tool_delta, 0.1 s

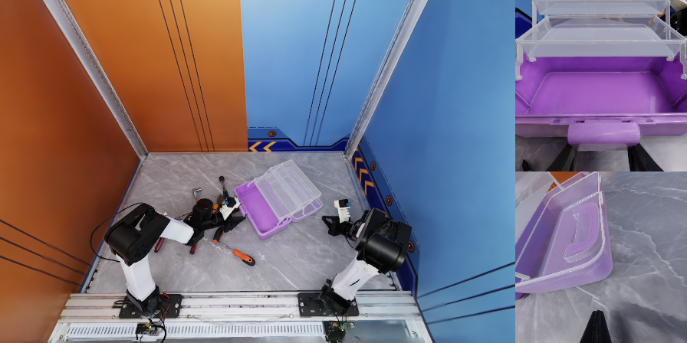R 293 856 455, -56 47 68, 82 43 38, 0. L -75 819 458, 82 36 44, 47 -1 -88, 46. Camera 883, 0 76 65, 100 0 0

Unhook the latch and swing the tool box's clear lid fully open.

R518492488502504496500 L500502504498503500489
